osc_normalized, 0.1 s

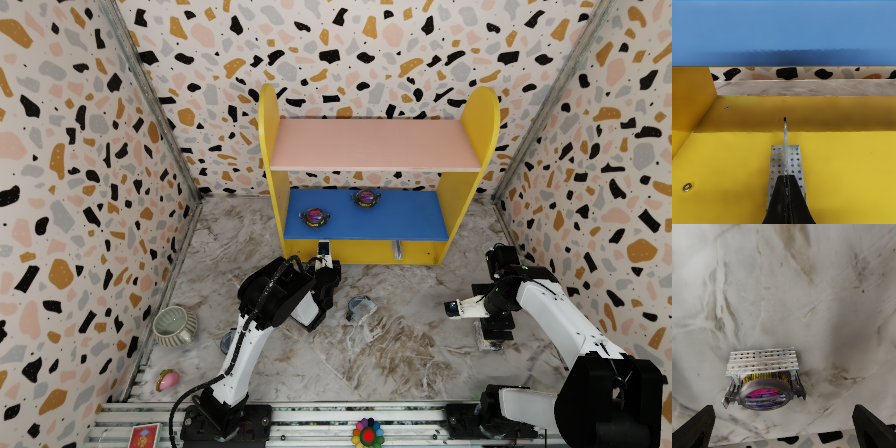R 218 -330 97, 10 -8 -99, 99 -2 10, 94. L 454 86 53, 99 -1 -15, -1 -100 1, 2. Camera -116 65 880, 64 -1 -77, -1 -100 1

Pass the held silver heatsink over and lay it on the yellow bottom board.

[-0.001, 0.000, -0.003, -0.002, 0.007, 0.001, -0.99, 0.000, 0.001, -0.002, 0.000, 0.000, 0.000, 1.00]
